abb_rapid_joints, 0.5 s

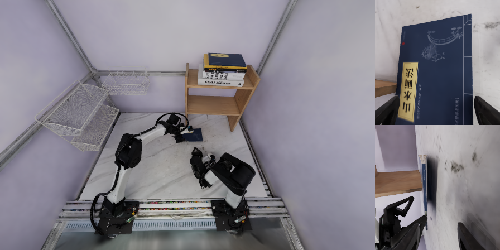R joints 43 103 20 57 37 105, 322 -130 40, 93 5 -35, -35 -6 -93, 46. L joints -32 134 109 -32 23 51, 450 -57 56, 21 -60 -77, -97 -6 -22, 91. Camera -56 -61 795, 63 -1 -77, -1 -100 1
T_ROB_R: MoveAbsJ [42.8,103.2,19.8,56.6,37.0,105.5], vmax, fine, tool0;
T_ROB_R: g_MoveTo 46.3;
T_ROB_L: MoveAbsJ [-31.9,134.3,108.9,-32.2,22.7,51.2], vmax, fine, tool0;
T_ROB_L: g_MoveTo 90.6;

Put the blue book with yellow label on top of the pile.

T_ROB_R: MoveAbsJ [36.5,106.6,21.6,64.7,22.8,98.1], vmax, fine, tool0;
T_ROB_R: g_MoveTo 45.5;
T_ROB_L: MoveAbsJ [-32.0,135.1,108.8,-32.1,22.7,51.2], vmax, fine, tool0;
T_ROB_L: g_MoveTo 89.8;
